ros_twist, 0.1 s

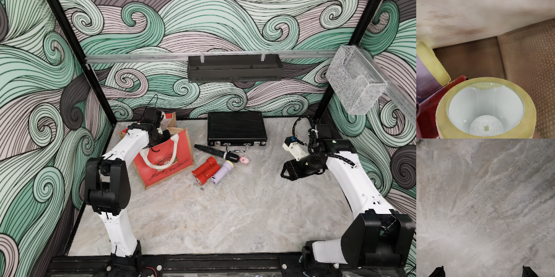R 279 -264 169, 28 29 -92, 37 -91 -18, 58. L 461 225 124, 45 -16 -88, 27 -91 31, 34. Camera -161 25 879, 66 2 -75, -1 -100 -3

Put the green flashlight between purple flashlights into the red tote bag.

right_twist: {linear: {x: 0.000, y: 0.000, z: 0.000}, angular: {x: 0.00, y: 0.00, z: 0.00}}
right_gripper: {position: 0.059}
left_twist: {linear: {x: -0.003, y: -0.008, z: -0.001}, angular: {x: 0.00, y: 0.00, z: 0.00}}
left_gripper: {position: 0.018}
